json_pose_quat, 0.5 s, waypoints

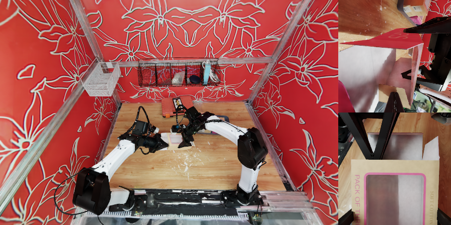R 289 20 146, -14 70 -70, 98 19 -1, 90. L 248 87 165, 11 -80 -59, 13 -58 81, 0. Camera -135 55 868, 67 1 -74, -3 -100 -4
{"right": {"position": [0.289, 0.020, 0.146], "rotation": [0.302, -0.589, -0.709, -0.244], "gripper": 0.090}, "left": {"position": [0.248, 0.087, 0.165], "rotation": [0.452, 0.888, 0.085, 0.019], "gripper": 0.000}}

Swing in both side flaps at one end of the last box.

{"right": {"gripper": 0.087}, "left": {"position": [0.254, 0.085, 0.168], "rotation": [0.455, 0.886, 0.082, 0.026]}}
